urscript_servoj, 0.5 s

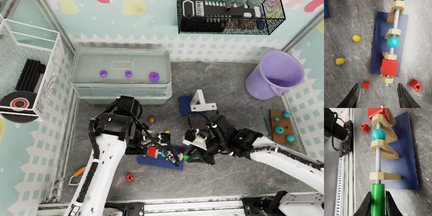R joints 41 99 59 -28 -46 -18, 197 19 86, -26 71 -65, 85 -16 -51, 19. L joints -12 84 70 -72 21 83, 248 196 146, 1 -37 -93, -100 7 -4, 52. Camera 127 179 750, 40 -8 -91, -4 -100 7
servoj([0.7076, 1.7326, 1.0284, -0.4847, -0.7985, -0.3124]) # right
rq_move(204) # right
servoj([-0.2049, 1.4654, 1.2290, -1.2542, 0.3635, 1.4449]) # left
rq_move(113) # left

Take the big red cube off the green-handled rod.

rq_move(255) # right
servoj([-0.2449, 1.4908, 1.2224, -1.3105, 0.3416, 1.5160]) # left
